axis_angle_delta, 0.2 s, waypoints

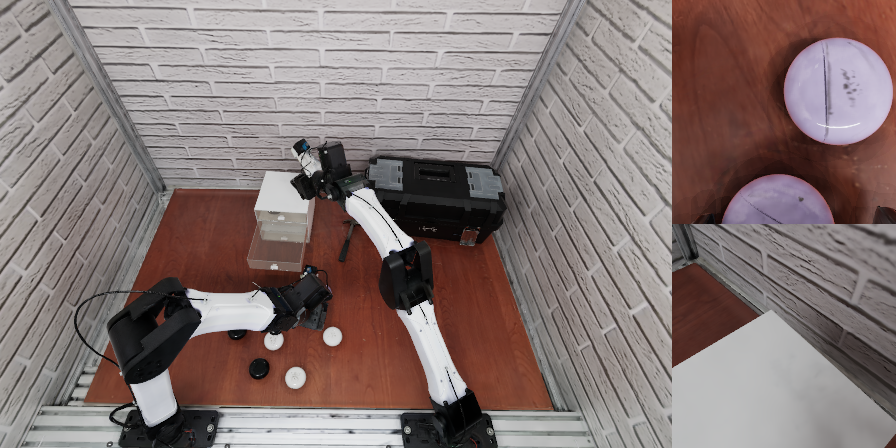R 598 50 207, 61 63 -49, 72 -70 0, 43. L 281 21 23, 48 -15 -87, -27 -96 1, 71. Camera -116 -48 884, 63 -1 -78, 1 -100 1

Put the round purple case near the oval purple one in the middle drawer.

right rotation: -0.52 0.79 0.31 0.1; gripper: 4.3
left position: 0.1 0.5 -0.5; rotation: 0.87 -0.40 -0.28 0.7; gripper: 7.1
